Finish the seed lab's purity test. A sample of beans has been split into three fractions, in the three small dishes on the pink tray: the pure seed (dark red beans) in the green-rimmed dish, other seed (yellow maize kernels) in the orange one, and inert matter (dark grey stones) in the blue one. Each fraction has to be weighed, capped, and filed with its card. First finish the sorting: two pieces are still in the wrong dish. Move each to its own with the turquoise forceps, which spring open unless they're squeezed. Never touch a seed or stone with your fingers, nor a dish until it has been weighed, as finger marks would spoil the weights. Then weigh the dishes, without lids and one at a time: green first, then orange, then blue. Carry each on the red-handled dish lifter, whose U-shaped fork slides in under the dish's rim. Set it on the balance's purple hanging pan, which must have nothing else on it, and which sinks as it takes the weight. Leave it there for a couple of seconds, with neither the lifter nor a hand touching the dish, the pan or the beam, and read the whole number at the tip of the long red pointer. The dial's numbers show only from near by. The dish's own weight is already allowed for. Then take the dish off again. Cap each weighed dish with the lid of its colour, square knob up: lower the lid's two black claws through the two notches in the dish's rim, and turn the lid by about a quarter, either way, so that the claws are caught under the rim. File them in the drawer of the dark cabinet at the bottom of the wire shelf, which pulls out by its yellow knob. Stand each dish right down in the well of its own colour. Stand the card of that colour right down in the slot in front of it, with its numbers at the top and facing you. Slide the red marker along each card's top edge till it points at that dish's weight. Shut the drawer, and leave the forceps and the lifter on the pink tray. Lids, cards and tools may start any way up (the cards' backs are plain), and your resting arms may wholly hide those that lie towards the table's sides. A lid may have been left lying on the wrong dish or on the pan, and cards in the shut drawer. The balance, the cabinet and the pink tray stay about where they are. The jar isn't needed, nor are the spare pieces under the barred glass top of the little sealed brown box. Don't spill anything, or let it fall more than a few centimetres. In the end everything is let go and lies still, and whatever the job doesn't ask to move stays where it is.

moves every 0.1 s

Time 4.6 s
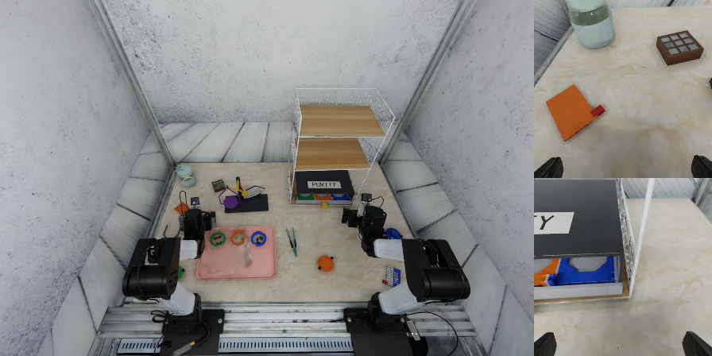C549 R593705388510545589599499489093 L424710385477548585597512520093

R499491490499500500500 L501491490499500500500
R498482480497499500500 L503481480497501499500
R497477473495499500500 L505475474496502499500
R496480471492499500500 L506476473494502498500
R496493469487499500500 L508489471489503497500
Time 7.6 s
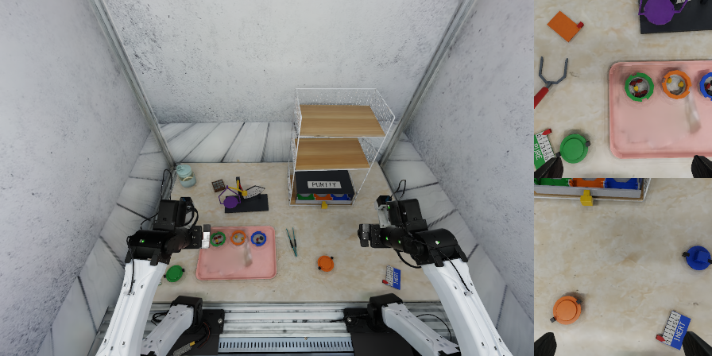C549 R584667339501584554600499500093 L438668339499585553600501500093

hold
hold
hold
L512494503502500500462
L525488505502499500462
L536496508504498501480
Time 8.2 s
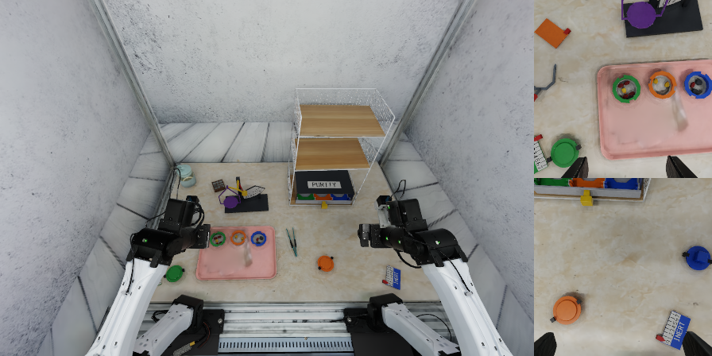C549 R584667339501584554600499500093 L446666339504583555600499493056

L536509511504493502500
L539525513505489503500
L543533518508486503500
L548537521511485502500
L550536524514484501500
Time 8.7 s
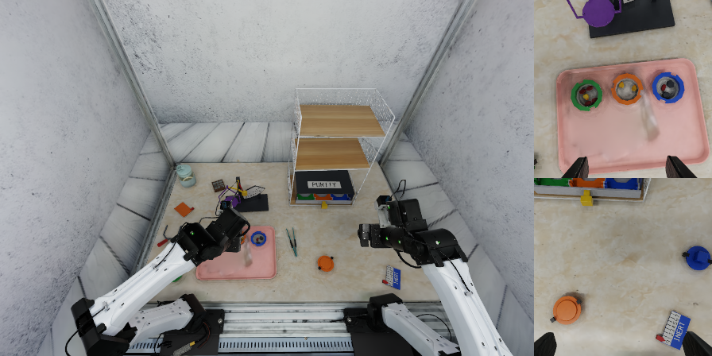C549 R584667339501584554600499500093 L468677341501583556600504492055

L552535526516484499500
L553533526518485498500
L554533526519486498500
L554534524519487498500
L554535523519488498500
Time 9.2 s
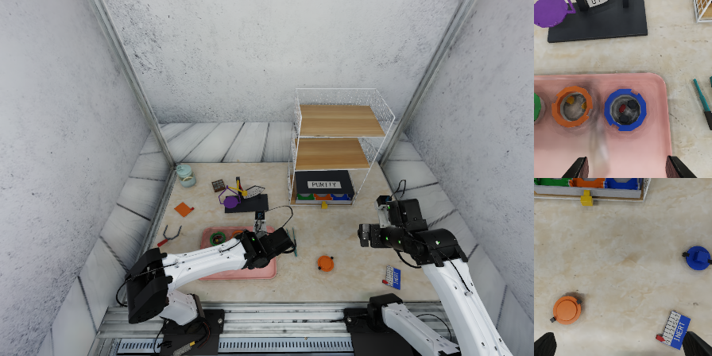C549 R584667339501584554600499500093 L493695347494574567600507502055

L556531524519489498500
L558528525519491497500
L558528524518492497500
L552534521515493498500
L547540519514493499500
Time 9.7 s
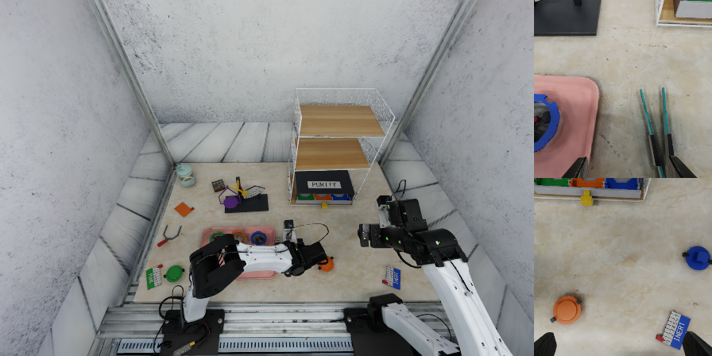C549 R584667339501584555600499500093 L518711353491564576600503509055

L526527514511494500500
L508512509508496501500
L495498506507497502500
L493495506506497502500
L493496505505497503500
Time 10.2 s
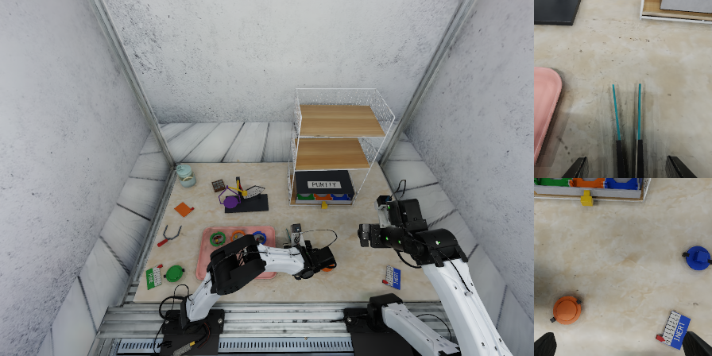C549 R584667339501584555600499500093 L524717355490561579599500512055

L492496504505498504500
L493497504504498503500
L494500503502499503500
L496502501
L497503500
